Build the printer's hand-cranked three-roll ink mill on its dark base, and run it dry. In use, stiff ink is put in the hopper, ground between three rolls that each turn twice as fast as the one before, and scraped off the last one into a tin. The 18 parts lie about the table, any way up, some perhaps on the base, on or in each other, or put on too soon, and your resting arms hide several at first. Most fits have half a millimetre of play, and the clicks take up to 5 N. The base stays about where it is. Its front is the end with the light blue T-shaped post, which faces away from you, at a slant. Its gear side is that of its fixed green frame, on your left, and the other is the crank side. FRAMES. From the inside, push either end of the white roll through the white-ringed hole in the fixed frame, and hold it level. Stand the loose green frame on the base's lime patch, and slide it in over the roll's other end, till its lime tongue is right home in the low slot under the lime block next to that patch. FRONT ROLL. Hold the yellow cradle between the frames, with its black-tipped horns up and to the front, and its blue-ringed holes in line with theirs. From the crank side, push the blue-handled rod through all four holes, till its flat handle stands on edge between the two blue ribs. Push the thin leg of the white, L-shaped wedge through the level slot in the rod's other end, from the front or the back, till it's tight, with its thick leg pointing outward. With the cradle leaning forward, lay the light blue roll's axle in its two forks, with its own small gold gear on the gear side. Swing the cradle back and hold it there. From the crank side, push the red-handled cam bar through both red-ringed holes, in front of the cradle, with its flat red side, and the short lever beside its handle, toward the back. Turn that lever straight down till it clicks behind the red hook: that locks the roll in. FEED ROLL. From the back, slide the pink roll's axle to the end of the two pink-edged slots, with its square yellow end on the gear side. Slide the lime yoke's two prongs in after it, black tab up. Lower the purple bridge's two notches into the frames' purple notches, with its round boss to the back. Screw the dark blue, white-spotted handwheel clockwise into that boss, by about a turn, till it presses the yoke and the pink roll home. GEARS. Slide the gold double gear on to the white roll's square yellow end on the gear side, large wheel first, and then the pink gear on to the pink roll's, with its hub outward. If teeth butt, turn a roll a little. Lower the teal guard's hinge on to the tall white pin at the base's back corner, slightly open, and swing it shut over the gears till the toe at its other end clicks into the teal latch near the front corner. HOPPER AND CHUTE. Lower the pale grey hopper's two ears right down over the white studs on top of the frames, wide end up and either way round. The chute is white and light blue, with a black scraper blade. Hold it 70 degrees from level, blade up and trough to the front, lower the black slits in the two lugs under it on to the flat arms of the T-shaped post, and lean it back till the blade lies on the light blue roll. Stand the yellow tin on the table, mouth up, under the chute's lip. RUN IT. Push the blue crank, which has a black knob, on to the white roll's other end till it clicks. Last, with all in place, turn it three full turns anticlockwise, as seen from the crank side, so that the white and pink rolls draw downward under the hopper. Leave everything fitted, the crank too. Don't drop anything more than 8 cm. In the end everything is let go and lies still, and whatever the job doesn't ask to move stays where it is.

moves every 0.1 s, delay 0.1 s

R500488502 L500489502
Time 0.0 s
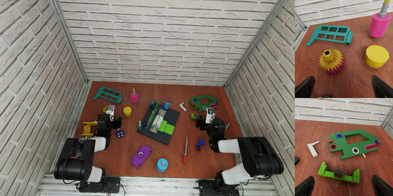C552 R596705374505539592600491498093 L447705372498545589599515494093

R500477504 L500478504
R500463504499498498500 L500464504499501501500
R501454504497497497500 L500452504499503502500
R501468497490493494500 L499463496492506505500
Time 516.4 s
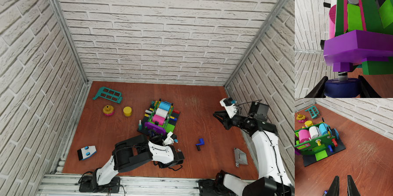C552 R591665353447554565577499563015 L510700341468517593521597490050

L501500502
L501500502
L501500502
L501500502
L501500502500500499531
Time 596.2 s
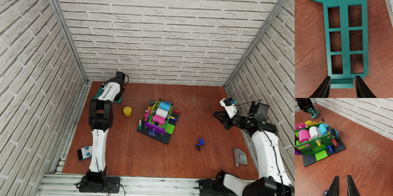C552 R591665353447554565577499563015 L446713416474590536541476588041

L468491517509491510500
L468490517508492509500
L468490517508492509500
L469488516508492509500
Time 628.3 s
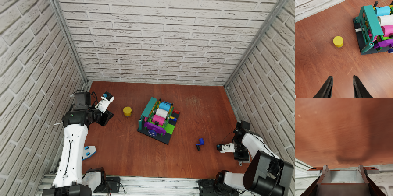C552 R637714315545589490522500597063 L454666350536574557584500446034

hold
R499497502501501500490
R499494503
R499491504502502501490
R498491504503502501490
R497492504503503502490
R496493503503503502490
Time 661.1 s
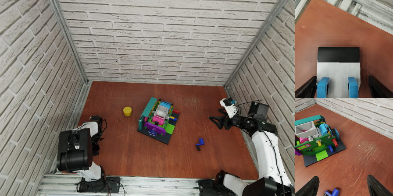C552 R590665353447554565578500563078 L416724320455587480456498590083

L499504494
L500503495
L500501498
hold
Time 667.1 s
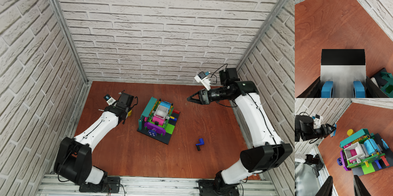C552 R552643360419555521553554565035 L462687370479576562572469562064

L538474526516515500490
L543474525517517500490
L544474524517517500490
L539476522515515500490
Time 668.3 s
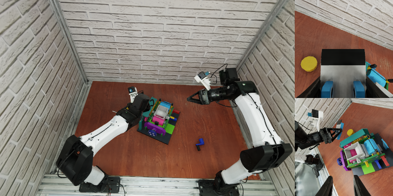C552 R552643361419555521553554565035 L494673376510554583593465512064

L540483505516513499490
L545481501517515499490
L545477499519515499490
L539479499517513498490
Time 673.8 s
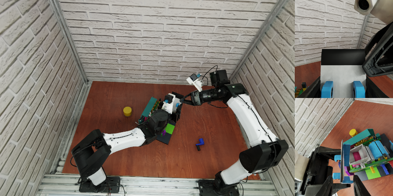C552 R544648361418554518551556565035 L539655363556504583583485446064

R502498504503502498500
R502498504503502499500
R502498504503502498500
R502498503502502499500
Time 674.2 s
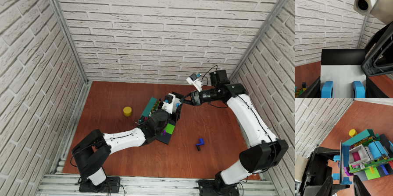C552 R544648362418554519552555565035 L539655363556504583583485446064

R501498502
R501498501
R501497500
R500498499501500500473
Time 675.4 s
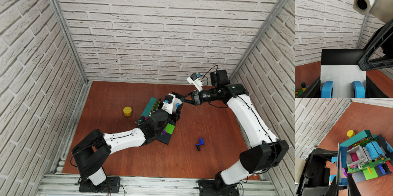C552 R544648363419555521554554565017 L539655363556504583582485445064

hold
hold
L500500500500499500516
L500500500500500501516
L500500501500500501512
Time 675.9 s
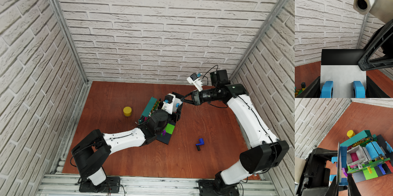C552 R545648363419555521554554565017 L540655363556504583582485445072

hold
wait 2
L494500491
L488499482
L482499474
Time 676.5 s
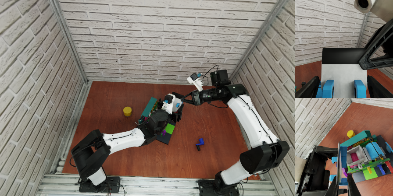C552 R545648363419555521554553565017 L539655363556505583582485445078

L481500471
R499499509504498499490 L478505484499498505500
R498497517509497498490 L475510497498497509500
R498496526513496497490 L470516513497496515500
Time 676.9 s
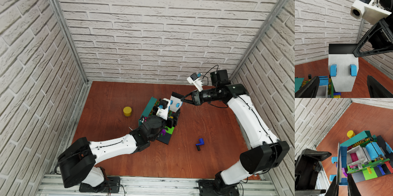C552 R544647363419555522553552567017 L532652354557503582581485444078

R498497533516496495490 L466521523496496519500
R499499533516497495490 L467524525495497520500
R499501533516497494490 L469524522493500520500
R499502532517497494490 L470521518493501519500
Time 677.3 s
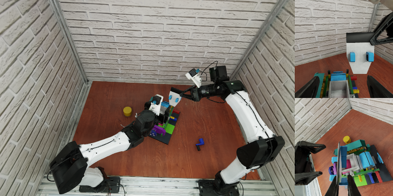C552 R544646370420554526552540576017 L520655361550514586587496451078

R499502534517497494490 L468515518493502518500
R499506534517497494490 L466511515493502517500
R499509535517497494490 L465510512492503516500
R499511535517497494490 L464512510491503515500
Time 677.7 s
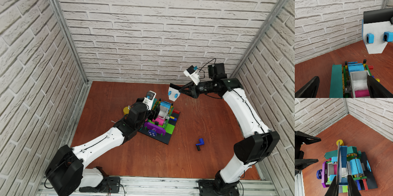C552 R543646378422554531550525583017 L508660367544528586588508453078

R500509528513498495490 L477510505492504511500
R500512528514498495490 L476510502492504510500
R500517529515498495490 L472510499491504510500
R500523532516498494490 L462508501490503510500
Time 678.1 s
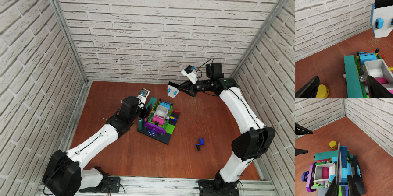C552 R543649384423552536548511587017 L497663370540540583586514451078

R500525527510499495490 L473503501492502508500
R501532526510499494490 L475504495491504507500
R501536525512499494490 L473507491490504506500
R501542526515499493490 L463509489488504506500
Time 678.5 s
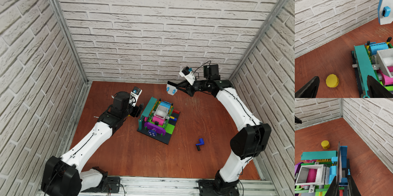C552 R543654390424551540545497589017 L486665370536550579585517451078

R501532523512500495490 L472505492491503505500
R501532522513499495490 L476503487490504503500
R502534521515499495490 L476504482489505502500
R502544520516499494490 L468503478488504502500
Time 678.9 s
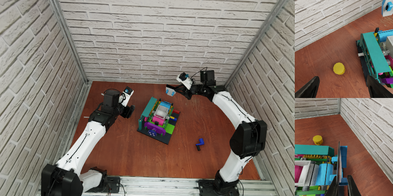C552 R543664394426550544543485589017 L474667368532559574585517449078

R502536517512500495490 L476501483491503501500
R502532517511500496490 L481502478490504500500
R502528515511500496490 L483502476489505498500
R502531512510500497490 L480501475489504497500
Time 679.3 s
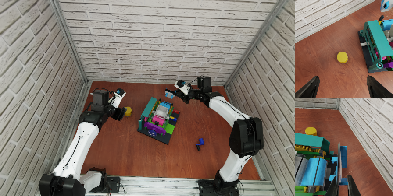C552 R543675396427548548540473588017 L464667363531566568585514449078

R502533511507501497490 L482498477491503497500
R502526510505501498490 L493500481493504497500
R502521510504501498490 L497499483494504497500
R501517508503501499490 L498498485494504496500
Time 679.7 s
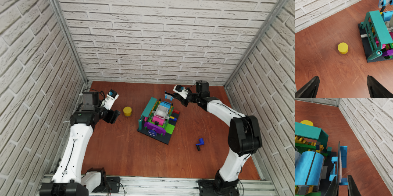C552 R544682397427547550538467586017 L457667357531571563585509448078

R501519507 L497496487495503496500
R502521505 L497496489496502496500
R502521505498502499490 L499496490497502497500
R502520504498502499490 L499496490497502497500
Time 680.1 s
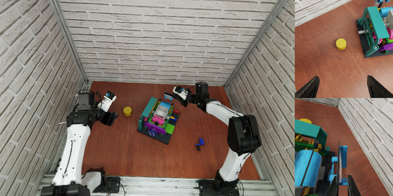C552 R544684398427545551538464585017 L455667353533573560585505447078

R502520505498502499490 L498495491498502497500
R502521504498502499490 L498495492498502496500
R502519504498502499490 L500496495498502497500
R502517503498502499490 L503496497499502497500
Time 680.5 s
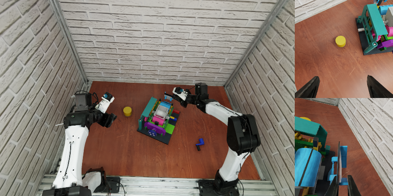C552 R544686398427545551538464585017 L453667350533574559585503448078

R502514504498502499490 L504497499499502497500
R502514504498502499490 L503497499499502497500
R502514504497502499490 L503497500499502497500
R502514504497502499490 L503497500
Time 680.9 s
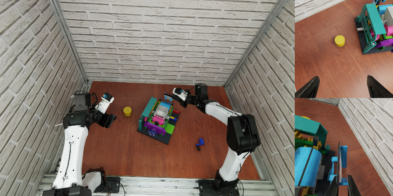C552 R544687398427545552538463585017 L454666350534574558585502447078

R502512503497502500490 L502498501
R501507502
L500502501
hold
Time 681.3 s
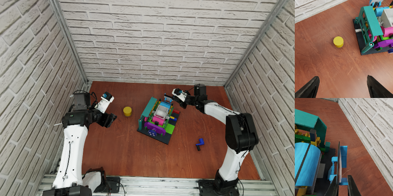C552 R544690399428547551538465585017 L454665350536573558584501446078

hold
hold
hold
hold
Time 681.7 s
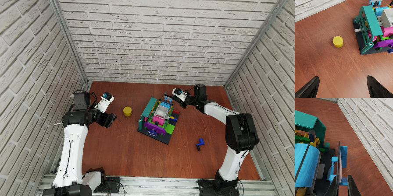C552 R544690399428547552539465585017 L454666350537574557584500446078

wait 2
R500502500
R500504499
R500506499
R500507499
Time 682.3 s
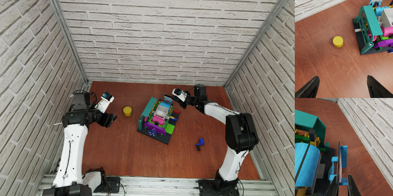C552 R544691399428547552539465585017 L454666350537574557584500446078

R500506500
R499506500
R499505500
R499506500
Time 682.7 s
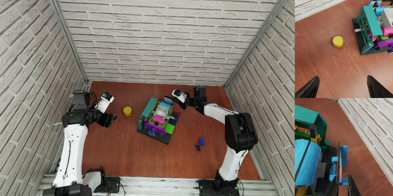C552 R544693398429547552539466585017 L454666350537574557584500446078

R499504500
R499502501
hold
hold
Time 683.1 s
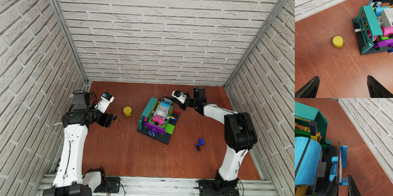C552 R544694398429547552539466585017 L454666350537574557584500446078

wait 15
R500500501
R500502501
R500504501
R500505501
R500506501
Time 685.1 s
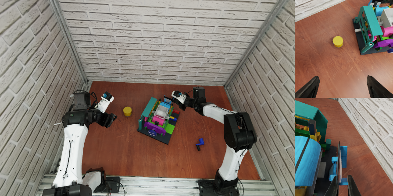C552 R544695399428547552539465585017 L454666350537574557584500446078

R500507500
R500506500
R500506500
R500506500
R501506500
R500506500
R500506499
R501506500
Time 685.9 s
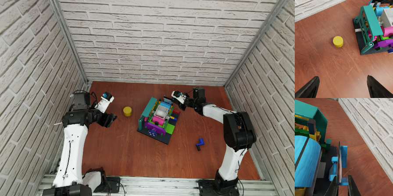C552 R544695399428546552539465585017 L454666350537574557584500446078

R500506500
R500506500
R500505500
R500505500
R500505500
R500505500
R501504500
R501503499498500499490
R502502498
R504502497
R504503497
R504503497
R503502497
R504503497
R503503497
R503503497
R502503496
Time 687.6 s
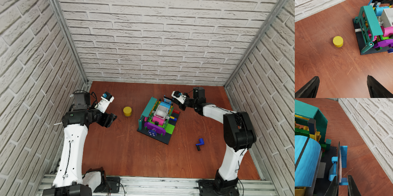C552 R544696399428546552539465585017 L454666350537574557584500446078

R502502497
R501502497
R500502497
R501501497
R501501497
R500501497
R500501497
R501501497
R501502497
R500501497
R500501497
R500501498
R500501498
R500501498
R500501498
R500501498
R500501498
R500501498
R500501498
R500500498
R499503499
R498504500
R498504500
R499504501
R499504501
R499504501
R499504501
R500504501
R500504501
R500504501
R500504501
R500504501
R500504501
R499504501
R499503501
R500498501
R500492501
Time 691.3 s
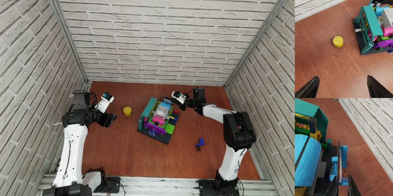C552 R544696399428547551539465586017 L454666350537574557584500446078

R500486500
R500481500500500500490
R500481500
R499482499
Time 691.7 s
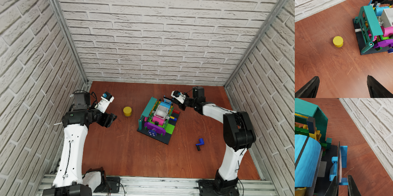C552 R544696399429549550538467586017 L454666350537574557584500446078

R499482499
R499482499503500501490
R499482499503500501490
R499482499503500502490
R500482500503500502490
R499483499503500501490
R499483499503500501490
R499483499503500501490
R500483500503500502490
R499483499503500502490
R499483499503500502490
R500482499503500502490
R501482499503500502490
R501482499503500502490
R501482499503500502490
R501482499503500502490
R501482499503500502490
R501482499503500502490
R501482499503500502490
R500482499503500502490
R501482499503500502490
R501482499503500502490
R501482499503500502490
R501482499503500502490
R501482499503500502490
R501482499503500502490
R501484499503500502490
R501486499503500502490
R501487499503500502490
R501489499503500502490
R501491499503500502490
R501493499503500502490
R501493499503500502490
R501493499503500502490
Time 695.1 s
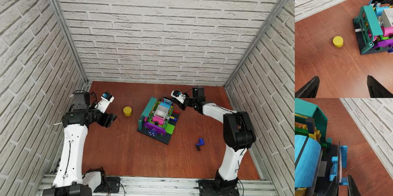C552 R544696399429550550538467586017 L454666350537574557584500446078

R501492499503500502490
R501493499
R501493499
R501493499
R501492500
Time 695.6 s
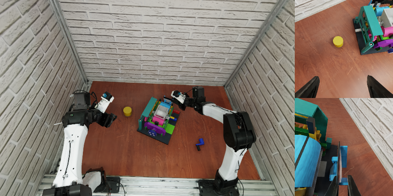C552 R544696399429549551538466586017 L454666350537574557584500446078

R500492500
R500493500
R501493500
R501493500
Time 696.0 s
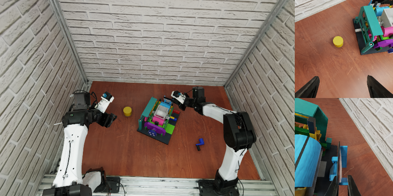C552 R544696399429549551538466586017 L454666350537574557584500446078

R500493500
R500493500
R500493500
R500493500
R500493500
R500493500
R500493500
R500493500
R501493500
R500493500
R500493500
R500493500
R500493500
R500493500
R500493500
R500493500
R500493500
R501496500499500501490
R501499500
R501501500498499502490
R501504500497499502490
R501506500497499501490
R501509499
R501511498499500500490
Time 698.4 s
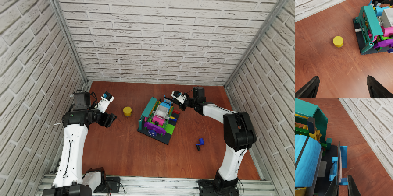C552 R544696399429549551539467586017 L454666350537574557584500446078

R501513497500502498490
R501515497498501499490
R502517498495500499490
R502518498494500498490
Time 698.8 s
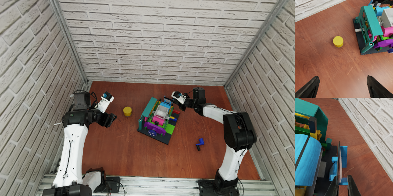C552 R544696398429547552539465585017 L454666350537574557584500446078

R502520497494501498490
R502519497494501498490
R502519497495501498490
R502519497494501498490
R502519497494501498490
R502519498494501498490
R502519497494501498490
R502519497494501498490
R502519497494501498490
R502519497494501498490
R502519497494501498490
R502519497494501498490
R502519497494501498490
R502519497494501498490
R501516498496501498490
R501512499497500499490
R500509500
R500505501499500499490
R500505501498500499514
R500505501498500499506
R499505501
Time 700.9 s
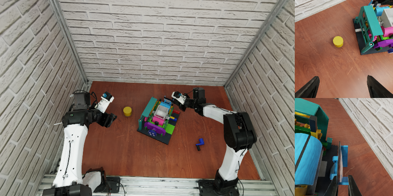C552 R544697397429549550539468586022 L454666350537574557584500446078

R498498507504500500500
R497495510506500500500
R497495509506500500500
R497495509506500500500
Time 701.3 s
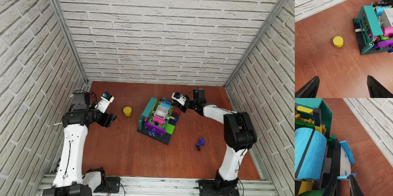C552 R545699396429551548539471588022 L454666350537574557584500446078

R498496509505501500500
R499498507504501500500
R500501506
R501503504
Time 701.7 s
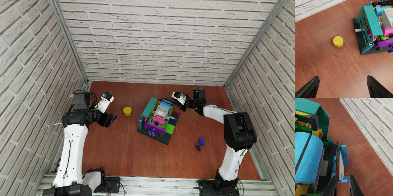C552 R544697398428548551539467586022 L454666350537574557584500446078

R501505502
R501504501
R501502501
hold
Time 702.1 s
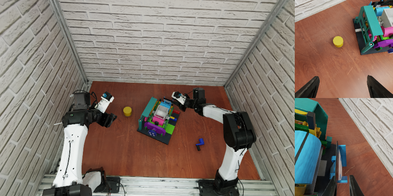C552 R545698398429548551539467586022 L454666350537574557584500446078

hold
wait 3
R500499499503500498500
R499500498506500497500
R499500496509500496500
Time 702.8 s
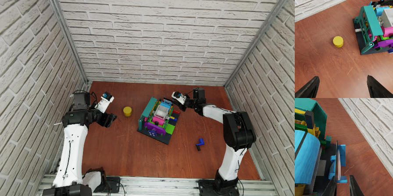C552 R545698399430548552540466585022 L454666350537574557584500446078

R498500494511499495500
R497500492511499494500
R497496492512499494500
R497492493514499494500
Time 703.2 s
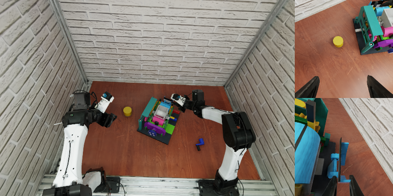C552 R545700398432548556539459582022 L454666350537574557584500446078

R498488493515499495500
R501484493513499496500
R503483491510499498500
R505482490507499499500
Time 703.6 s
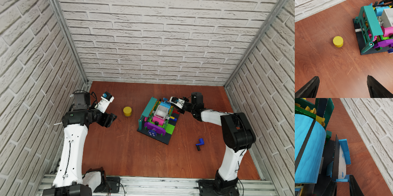C552 R544701397434546559536450579022 L454666350537574557584500446078

R507481489506499499500
R509480489505499500500
R508481488505499500500
R509483488504499500500
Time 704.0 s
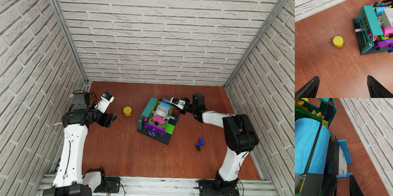C552 R545699395434545561535447577022 L454666350537574557584500446079

R508486488503499500500
R507487488502498500500
R507488487
R506490487
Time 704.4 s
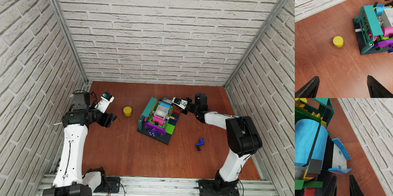C552 R548696394435544562536446576022 L454666350537574557584500446079

R503492487
R501494488
R500494489
R500494489
